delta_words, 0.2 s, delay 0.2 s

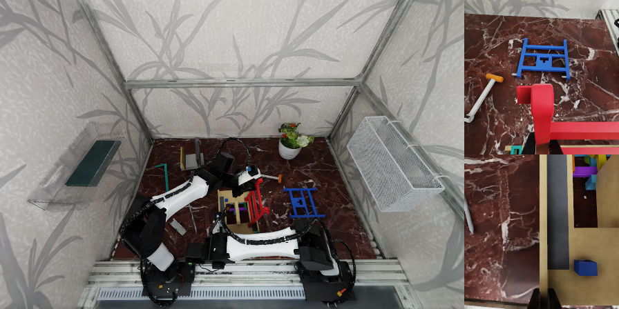R -56 793 218, -4 87 50, 100 0 9, 6. L 80 702 402, 84 53 7, 8 0 -100, 9. Camera 888, -1 77 64, 100 1 0

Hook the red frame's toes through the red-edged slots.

R right 0 tipaway 0 close 6 L left 33 up 1 near 3 tipaway 2 tipright 17 close 9
